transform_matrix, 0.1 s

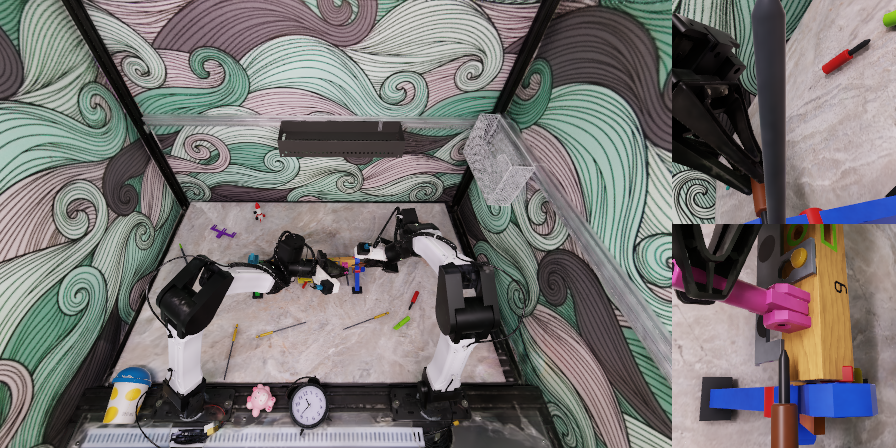R 367 -162 119, 13 65 -75, 97 6 22, 10. L 331 -86 132, 7 -96 -27, -51 20 -84, 9. Camera -134 -53 896, 65 -1 -76, 0 -100 1
right matrix: -0.183 0.974 0.132 0.367 0.760 0.055 0.647 -0.162 0.623 0.219 -0.751 0.119; gripper: 0.010
left matrix: -0.858 -0.508 0.073 0.331 -0.200 0.200 -0.959 -0.086 0.473 -0.837 -0.274 0.132; gripper: 0.009

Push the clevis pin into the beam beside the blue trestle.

right matrix: -0.189 0.974 0.127 0.367 0.755 0.061 0.653 -0.154 0.628 0.219 -0.746 0.119; gripper: 0.000
left gripper: 0.000
